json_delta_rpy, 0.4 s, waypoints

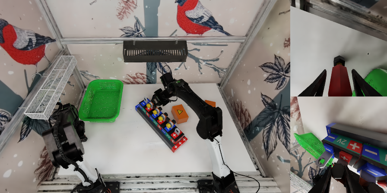R 458 8 142, 15 56 -81, -69 -53 -50, 26. L 275 453 53, -2 5 -100, 95 30 -1, 56. Camera -111 72 887, 64 -1 -77, -2 -100 0

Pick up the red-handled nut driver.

{"right": {"position": {"x": -1.1, "y": 2.0, "z": -1.0}, "rotation": {"roll": 0.2, "pitch": 0.2, "yaw": 0.6}, "grip": 0.00}, "left": {"position": {"x": 1.2, "y": -3.5, "z": -11.8}, "rotation": {"roll": -2.7, "pitch": -1.1, "yaw": -1.1}}}
